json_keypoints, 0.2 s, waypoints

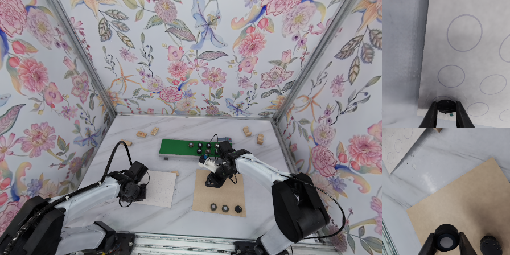R 253 -99 69, -10 49 -87, 78 -50 -37, 29. L 186 232 17, 10 0 -99, 18 -98 2, 24. Camera -44 -36 809, 65 4 -76, 6 -100 -1
{"right": {"points": [265.3, -157.3, 173.3, 234.0, -86.8, 78.2, 272.2, -111.0, 60.2]}, "left": {"points": [173.9, 232.8, 136.5, 190.1, 211.0, 17.6, 182.5, 253.9, 16.7]}}

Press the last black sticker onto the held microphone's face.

{"right": {"points": [265.9, -164.2, 203.9, 238.4, -72.5, 128.7, 266.9, -92.2, 105.7]}, "left": {"points": [172.3, 234.3, 135.8, 187.3, 216.4, 16.4, 179.9, 255.8, 16.3]}}
